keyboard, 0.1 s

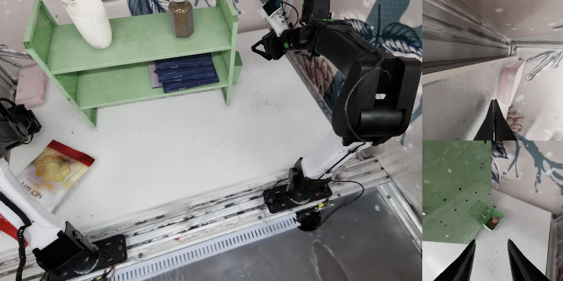R 157 490 625, -62 55 56, 68 1 74, 50. L -657 698 508, -34 53 78, -23 -85 48, 3. Camera 714, 0 87 49, 100 0 0

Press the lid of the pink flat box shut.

R> x1 L> f1
